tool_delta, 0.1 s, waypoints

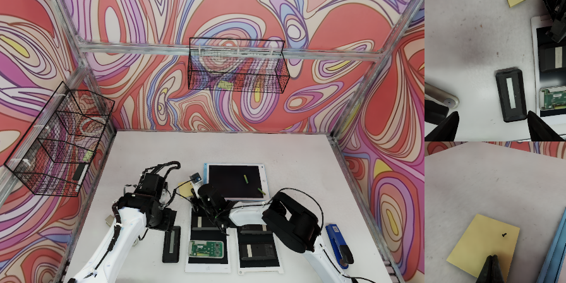R -54 876 494, -54 49 69, 80 3 61, 2. L -158 777 322, 3 97 24, 99 0 -15, 74. Camera 894, 2 75 66, 100 -3 0

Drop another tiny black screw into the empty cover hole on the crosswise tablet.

R529501479500497498498 L501500500500500501501
